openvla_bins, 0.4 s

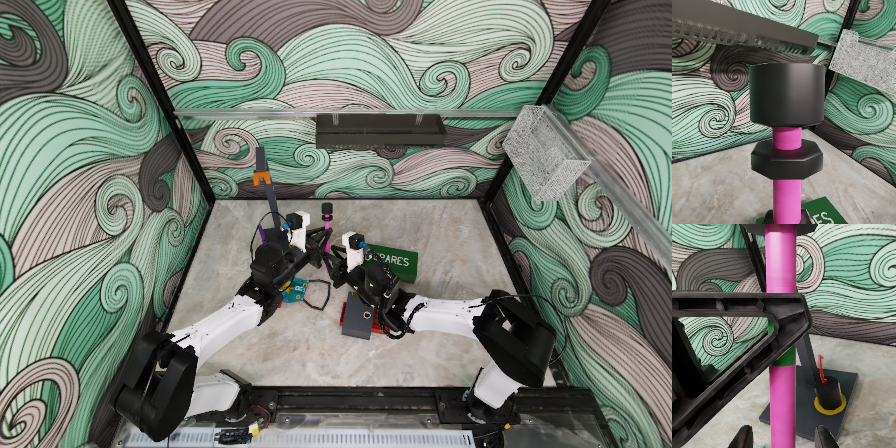R -18 75 786, -67 -55 49, 72 -32 62, 33. L -24 19 759, 67 -60 43, 71 35 -61, 11. Camera 879, 0 -64 -77

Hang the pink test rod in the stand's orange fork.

144 142 117 128 128 128 92 129 128 128 129 128 128 0
